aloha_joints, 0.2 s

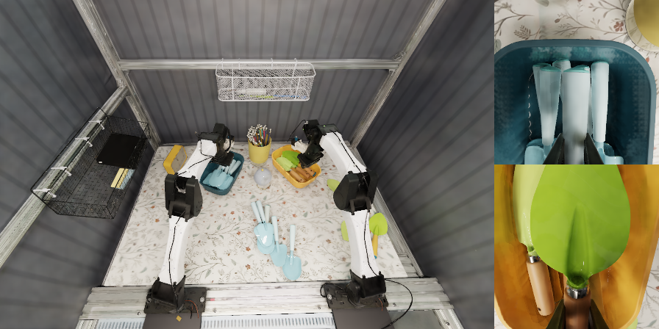R joints 8 144 143 -80 0 -22, 511 -225 93, 15 4 -99, 52 -85 5, 23. L joints -14 143 136 -63 3 9, 545 158 82, 31 -13 -94, -40 -92 -1, 19. Camera -49 60 799, 63 -1 -78, -2 -100 -1
[-0.245, 2.495, 2.381, -1.108, 0.052, 0.149, 0.21, 0.147, 2.511, 2.499, -1.398, 0.001, -0.391, 0.24]

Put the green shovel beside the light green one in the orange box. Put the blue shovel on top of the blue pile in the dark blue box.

[-0.249, 2.494, 2.359, -1.056, 0.064, 0.150, 0.00, 0.150, 2.538, 2.487, -1.365, -0.003, -0.401, 0.00]
